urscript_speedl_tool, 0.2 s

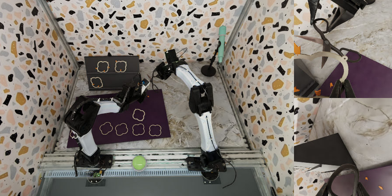R 46 787 739, -57 71 41, 53 70 -48, 39. L -25 796 604, 57 44 69, 69 18 -70, 5. Camera 928, -2 82 57, 100 2 0

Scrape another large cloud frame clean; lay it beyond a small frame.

speedl(in_tool([0.000, 0.000, 0.000, 0.00, 0.00, 0.00]), a=5) # right
rq_move(255) # right
speedl(in_tool([-0.005, -0.001, 0.001, -0.01, 0.01, 0.00]), a=5) # left
rq_move(255) # left
